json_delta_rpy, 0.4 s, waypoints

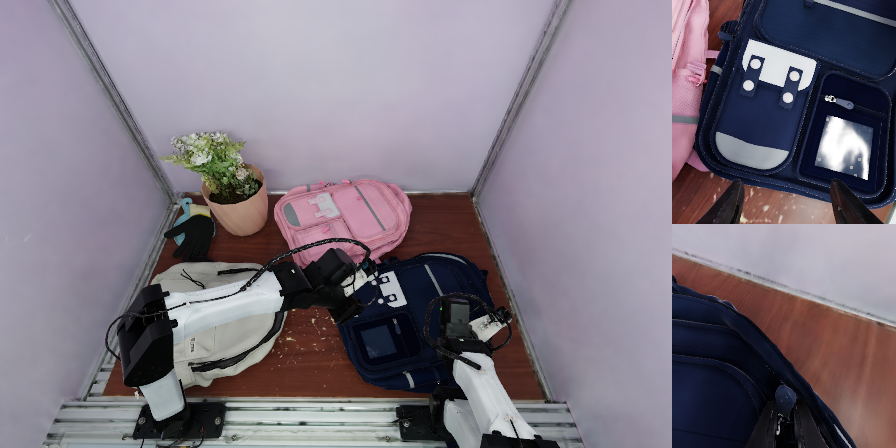R 185 -429 59, 34 -69 -64, -91 -42 -2, 10. L 243 -99 148, 28 -50 -82, -86 -51 1, 57. Camera -120 -71 876, 64 2 -77, 1 -100 -1

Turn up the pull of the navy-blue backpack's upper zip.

{"right": {"position": {"x": -11.6, "y": -10.0, "z": 5.6}, "rotation": {"roll": -2.0, "pitch": -2.5, "yaw": -6.6}, "grip": 0.00}, "left": {"position": {"x": -1.0, "y": 2.2, "z": 16.9}, "rotation": {"roll": -1.3, "pitch": -1.4, "yaw": -0.2}, "grip": 0.65}}
